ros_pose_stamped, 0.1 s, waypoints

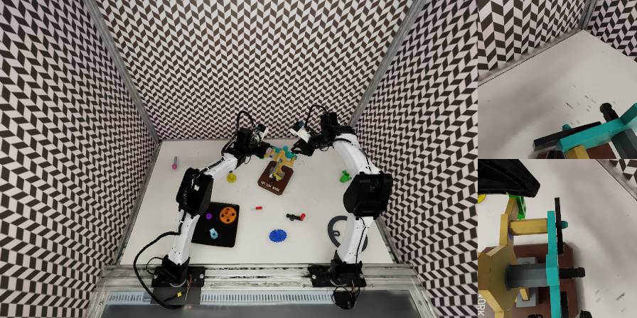R 489 -192 205, 37 60 -71, 83 -55 -2, 24. L 531 -73 177, 53 -76 -37, -75 -63 22, 0. Camera -120 56 881, 63 1 -78, 0 -100 -2
right_pose: {position: {x: 0.4886, y: -0.1922, z: 0.2047}, orientation: {x: -0.816, y: -0.434, z: -0.331, w: 0.190}}
right_gripper: {position: 0.0238}
left_pose: {position: {x: 0.5306, y: -0.0730, z: 0.1770}, orientation: {x: 0.774, y: -0.292, z: 0.464, w: 0.317}}
left_gripper: {position: 0.0000}

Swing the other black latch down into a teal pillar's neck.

right_pose: {position: {x: 0.4846, y: -0.1942, z: 0.2247}, orientation: {x: -0.810, y: -0.438, z: -0.345, w: 0.183}}
right_gripper: {position: 0.0236}
left_pose: {position: {x: 0.5329, y: -0.0748, z: 0.1810}, orientation: {x: 0.766, y: -0.296, z: 0.473, w: 0.318}}
